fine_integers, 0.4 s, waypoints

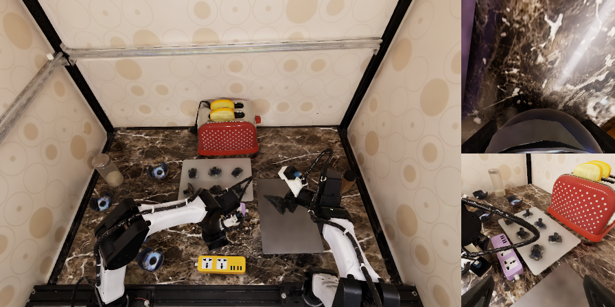R 294 -213 186, 59 74 -31, 78 -62 0, 93. L 201 7 14, -2 2 -100, -93 -36 1, 92. Camera -110 -72 903, 61 0 -79, -4 -100 -3
29437,-21310,18553,-19836,-9511,-14320,9280,20076,695,1427,-25821,17731,407,9221

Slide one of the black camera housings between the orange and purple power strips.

29431,-21309,18541,-19836,-9508,-14316,9280,20061,716,1955,-25937,17644,194,9251
